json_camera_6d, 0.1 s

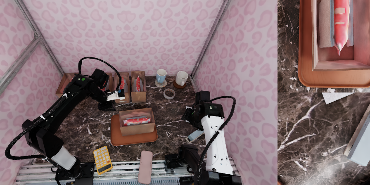R 290 162 742, 6 39 92, 84 48 -26, 69. L -140 78 744, 45 51 74, 13 78 -62, 39. Camera 881, 1 -61 -79
{"right": {"position": [0.290, 0.162, 0.742], "rotation": [0.543, -0.785, 0.299, 0.838, 0.481, -0.258], "gripper": 0.069}, "left": {"position": [-0.140, 0.078, 0.744], "rotation": [0.886, -0.370, -0.280, 0.129, 0.776, -0.617], "gripper": 0.039}}

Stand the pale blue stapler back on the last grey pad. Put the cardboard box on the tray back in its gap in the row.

{"right": {"position": [0.342, 0.179, 0.738], "rotation": [0.761, -0.628, 0.163, 0.619, 0.628, -0.472], "gripper": 0.070}, "left": {"position": [-0.138, 0.077, 0.744], "rotation": [0.885, -0.364, -0.291, 0.121, 0.783, -0.610], "gripper": 0.040}}
